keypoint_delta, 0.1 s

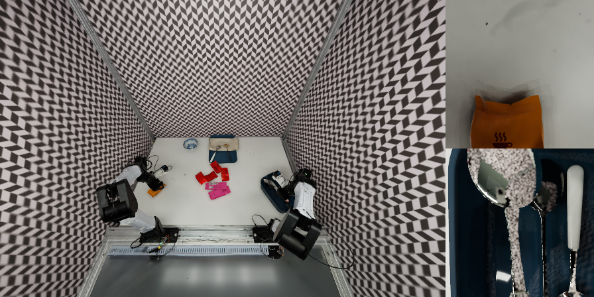R 322 796 317, -19 94 29, 87 2 49, 11. L -429 841 393, 15 98 14, 73 -1 -68, 78. Camera 899, -1 78 63, 100 1 0

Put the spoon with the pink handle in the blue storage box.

R500525496505495516486494506 L500500500503500497497500503
